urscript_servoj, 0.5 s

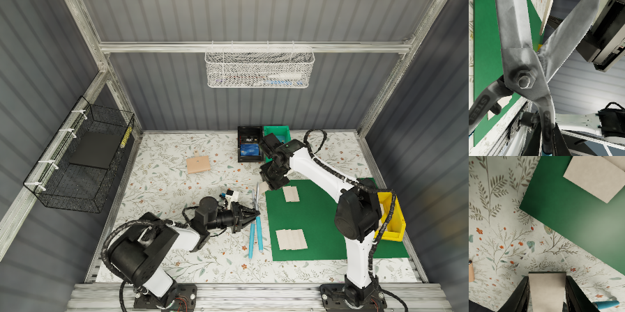R joints 33 118 105 -65 -4 91, 366 -53 111, 11 18 -98, -83 -52 -19, 35. L joints -35 92 22 59 43 -93, 233 2 128, 20 -97 -16, 20 -12 97, 13. Camera -108 61 900, 61 2 -79, 0 -100 -2
servoj([0.5681, 2.0638, 1.8259, -1.1329, -0.0719, 1.5844]) # right
rq_move(163) # right
servoj([-0.6050, 1.6110, 0.3873, 1.0272, 0.7447, -1.6170]) # left
rq_move(221) # left

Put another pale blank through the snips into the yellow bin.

servoj([0.3113, 1.7966, 1.4755, -1.0927, -0.0512, 1.0969]) # right
rq_move(192) # right
rq_move(255) # left
